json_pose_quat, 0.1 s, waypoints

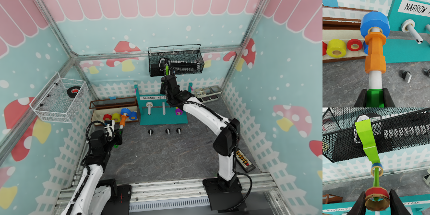R 507 -44 341, 94 -1 -35, -8 -98 -18, 32. L 302 269 172, 86 -26 -44, -19 -96 20, 21. Camera -96 34 852, 64 -3 -77, -7 -100 -1
{"right": {"position": [0.507, -0.044, 0.341], "rotation": [0.051, -0.817, 0.083, -0.568], "gripper": 0.032}, "left": {"position": [0.302, 0.269, 0.172], "rotation": [0.135, 0.848, -0.031, 0.512], "gripper": 0.021}}

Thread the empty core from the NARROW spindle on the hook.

{"right": {"position": [0.541, -0.044, 0.321], "rotation": [0.048, -0.816, 0.087, -0.570], "gripper": 0.022}, "left": {"rotation": [0.131, 0.849, -0.029, 0.511], "gripper": 0.000}}
